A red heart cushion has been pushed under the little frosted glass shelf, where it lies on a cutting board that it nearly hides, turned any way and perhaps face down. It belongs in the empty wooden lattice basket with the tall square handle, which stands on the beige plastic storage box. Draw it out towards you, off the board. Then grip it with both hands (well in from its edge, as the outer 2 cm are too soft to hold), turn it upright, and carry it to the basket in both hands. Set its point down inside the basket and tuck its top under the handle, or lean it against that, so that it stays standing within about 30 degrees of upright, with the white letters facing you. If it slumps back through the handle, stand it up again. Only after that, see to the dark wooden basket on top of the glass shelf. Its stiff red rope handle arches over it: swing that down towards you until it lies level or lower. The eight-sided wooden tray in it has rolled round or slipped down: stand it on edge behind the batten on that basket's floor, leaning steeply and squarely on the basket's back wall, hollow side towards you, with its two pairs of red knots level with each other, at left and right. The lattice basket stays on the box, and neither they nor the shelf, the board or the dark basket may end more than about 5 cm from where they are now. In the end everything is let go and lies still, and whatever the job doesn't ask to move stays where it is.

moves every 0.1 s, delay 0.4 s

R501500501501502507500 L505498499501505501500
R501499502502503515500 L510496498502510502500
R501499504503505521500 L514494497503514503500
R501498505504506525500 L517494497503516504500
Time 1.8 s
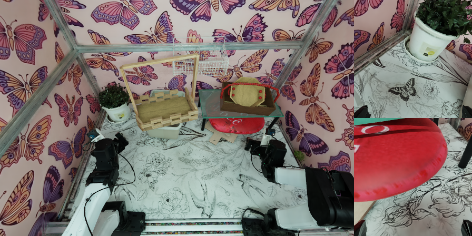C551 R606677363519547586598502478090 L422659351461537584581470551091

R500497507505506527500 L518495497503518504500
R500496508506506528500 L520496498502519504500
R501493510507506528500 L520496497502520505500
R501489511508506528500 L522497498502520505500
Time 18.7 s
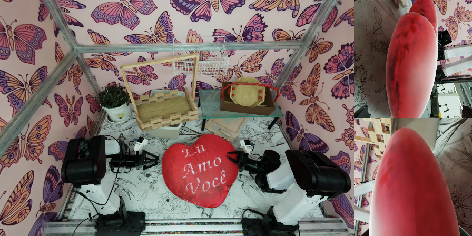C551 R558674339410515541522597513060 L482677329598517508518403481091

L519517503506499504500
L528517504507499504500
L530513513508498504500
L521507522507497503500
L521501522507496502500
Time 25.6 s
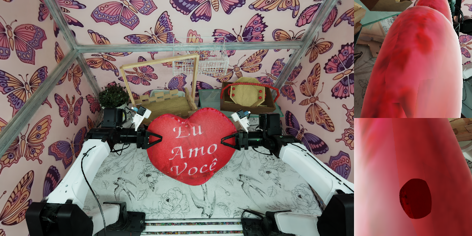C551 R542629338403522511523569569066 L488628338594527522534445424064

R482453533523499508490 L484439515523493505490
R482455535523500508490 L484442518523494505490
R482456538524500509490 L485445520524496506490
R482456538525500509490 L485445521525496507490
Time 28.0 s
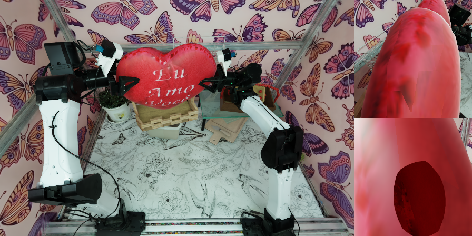C551 R520590379401489499499499600066 L470578366581519555550526417064

R501496508502504504490 L500493505504501498490
R501497508502504504490 L500494505504501498490
R501497507502504504490 L500493504504501498490
R501496506502504504490 L500493503503501498490
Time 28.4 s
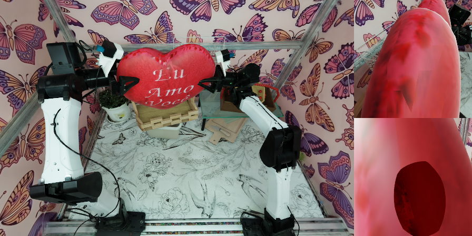C551 R520591380401489499499500600066 L470579367582519554550525417064

R501496505501504504490 L500493502
R501497505501503503490 L500494501
R501499505500503502490 L500497501
R500500505
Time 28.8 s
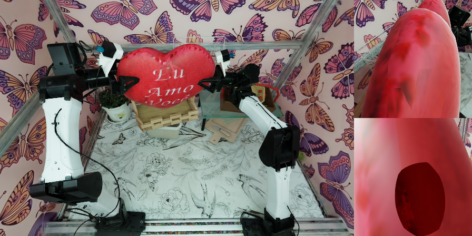C551 R520591381401488500500499600065 L470579368582517554549526417064

R500501505
R500501505
R500502505
R500502504
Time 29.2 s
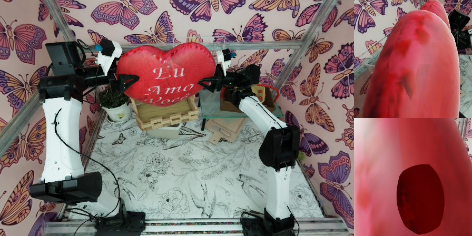C551 R520590381401486501501497600065 L470577368583515553548528417064

R500501504
R500501504
R500501504
R500501504
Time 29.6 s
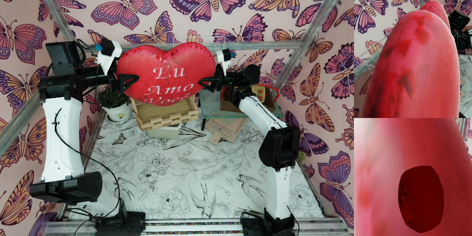C551 R520590381401486501501497600065 L470577369583515553548527417064

R497514507498501500490 L497514503498499500490
R495528510496501499490 L493528508496499499490
R492540513494501498490 L490542512494499498490
R491544514494501497490 L489546513494499498490
R494527509497501499490 L493529506497499499490
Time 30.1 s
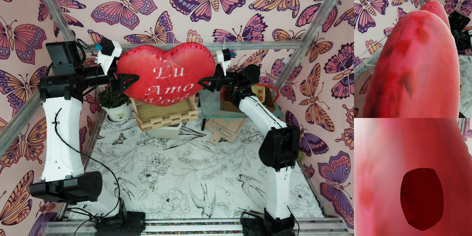C551 R520590381401486501502498600065 L470577369583515553548527417064

R496520506499501499490 L495522503499499499490
R496519505499501499490 L495521502499499499490
R496524506497501499490 L495526504497499499490
R496527507495501499490 L494528506496499499490
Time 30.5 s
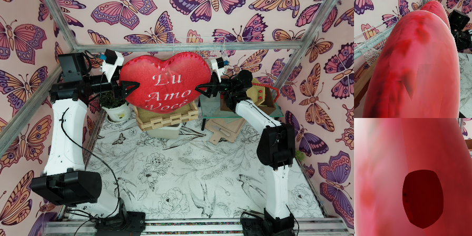C551 R518605386401490502501508600065 L467592374583518552550516415064

R497520505496501499490 L496520504497499499490
R498518505497501499490 L497518504497500499490
R498518505496501499490 L497519504497500499490
R498520505495501499490 L497521505496500499490
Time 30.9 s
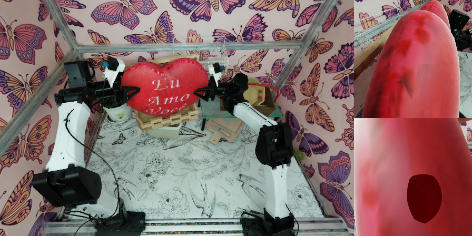C551 R517611387400492503502511599065 L466599376584518552551512415064

R498519505494500499490 L497520504495500499490
R498518504495500499490 L497519503496499499490
R498517503496500499490 L497518502497499500490
R499518502496500499490 L498518500
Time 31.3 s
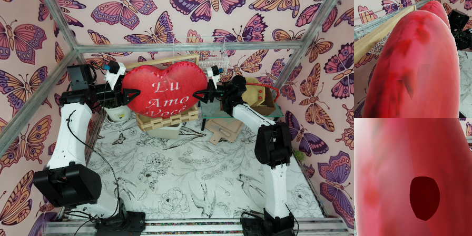C551 R517614387400492503502512599065 L466602377584518551550511414064

R499518502496500500490 L498519500
R499520502496500499490 L498521500497499500490
R499521502496500499490 L498521500497499501490
R498520502496499499490 L498521500496499501490
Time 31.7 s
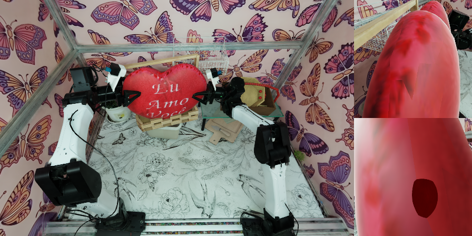C551 R517616388400493504503514599065 L465604378584518551550509414064

R498520502495499498490 L498521500496499501490
R498520502495499498490 L498521500496499501490
R498520502495499498490 L498521500496499502490
R498520502495499498490 L498521499496499502490
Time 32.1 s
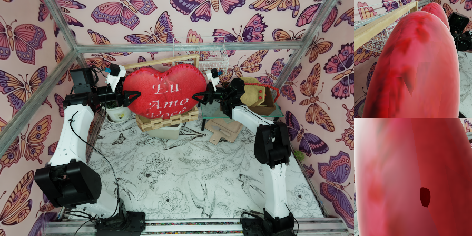C551 R517617388400492504503513599065 L465604378584517551550509414064

R498520502495499498490 L498521500496499502490
R498520502495499498490 L498520500495499502490
R498520503494499498490 L498520501495499502490
R499520503494499498490 L498520501495499502490
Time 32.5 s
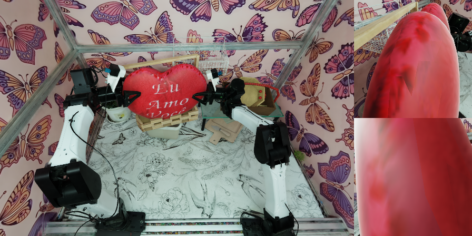C551 R517617388400492505503512599065 L465604378584516551550509414064

R499515500496499498514 L500514498497499501514
R500510498497500499511 L501507495499500501511
R501507497497500499511 L501504495499500501512
R501501489497495498500 L504493492502502500500
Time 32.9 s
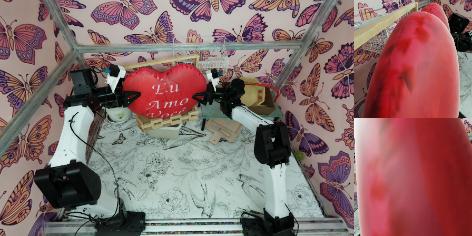C551 R517617388400491504503512599065 L465604378584516551550509414064

R508496486498499498500 L498489488504497499500
R515495486498504498500 L490488485505491500500
R521492488498508497509 L482486485506487500508
R523478489502509498509 L478480489508485500508
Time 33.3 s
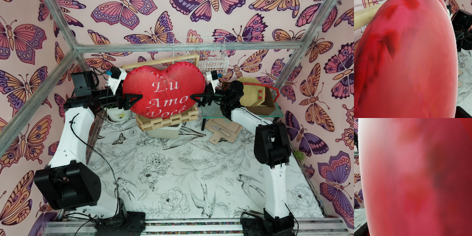C551 R517619391401490513512512599076 L464608378582520554554506416076

R522470495504510499510 L480481500509486501511
R519472502504510500506 L482485508508487501507
R513478508502511500500 L486487516507486501500
R509483511500513501500 L487487520506485501500
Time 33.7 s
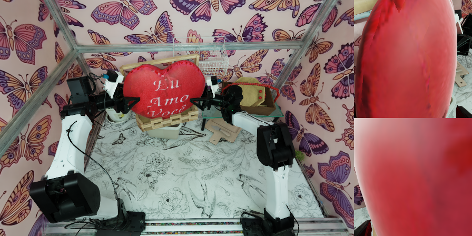C551 R519626392404493526525516596084 L458609375572521566567505426083

R519484497499507501500 L486484502507490501500
R528484484 L484480483507496501500
R535482476499498500500 L483479467507501502500
R538477472502495498500 L483476459507504502500
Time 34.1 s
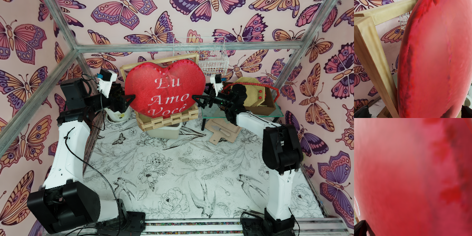C551 R523623398410493543542511590090 L450609380557521579580505441089

R532468472505494491500 L490479455506508502500
R524466471506492485500 L495484455505511502500
R519468470505492480500 L505489467504512501500
R518471471504492478500 L513490478504513501500
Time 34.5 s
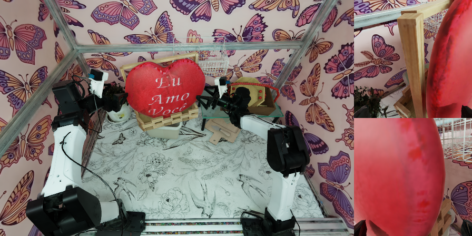C551 R533627399416498554553514583090 L440605376547520586587507452089

R519473472502493477494 L519489486505513501500
R520476472501494478494 L518488489506512502500
R521478472500495478490 L517486491506511502500
R521479472500496479493 L516486491507511503500
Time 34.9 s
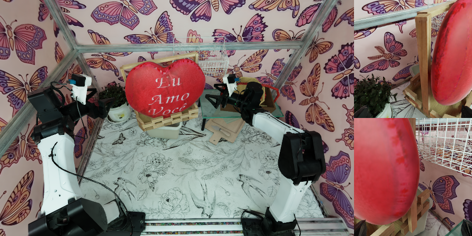C551 R542623397420511559559497581090 L433604368545520587588506453089

R521477472500496480489 L514486492506509502500
R521474472501497481493 L511488494505507502500
R522472473501498482490 L508491495504505501500
R521472474501498483493 L505495497502503500500
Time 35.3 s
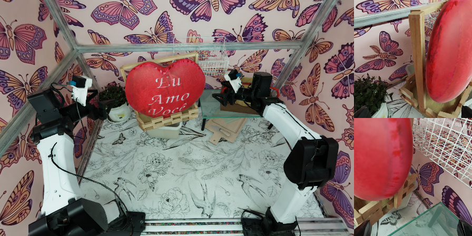C551 R549622397429533563559478578078 L435604366549520585586506449089

R521473475501499484489 L503498499
R520475477501500484493
R520479479501501484490
R520479481501501485493 L498501501
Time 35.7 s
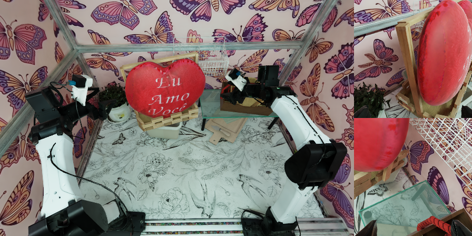C551 R557621395444549567553460574065 L438601365554517583582510444089

R519480483501501485490 L498501501
R518481485501502485494 L498501501
R517485487501502486500 L498501501
R516489488500502486500 L498501501
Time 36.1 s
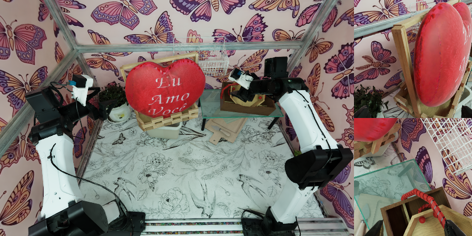C551 R566618392463560571543444570052 L438601364555516582582510444089

R516489490501502486500 L498500501
R515486491502502486500
R504487492502500494500
R502486493503500495500
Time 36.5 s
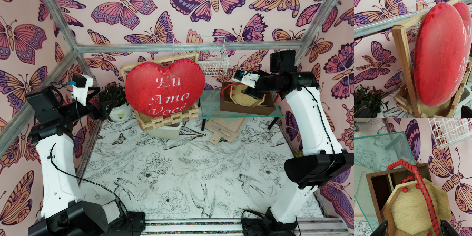C551 R576615390485565574531432566047 L438601364555516582582510444089

R500486494503500497500
R500484494504499497500
R495484495504498502500
R494482495505498503500
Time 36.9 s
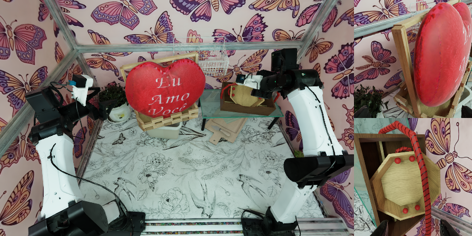C551 R584615389503567574518426565047 L438601364555516582582510444089

R492482495505498504500
R492482495506498504500
R492481495506497504500
R492481494506497504500
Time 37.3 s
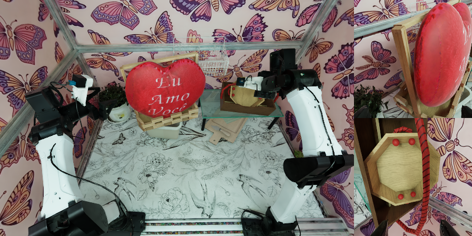C551 R588616388514566574510425565047 L438601365555516582582510444089

R491479495507497506500
R488479495508497508500
R485479495508496511500
R483478496508496512500
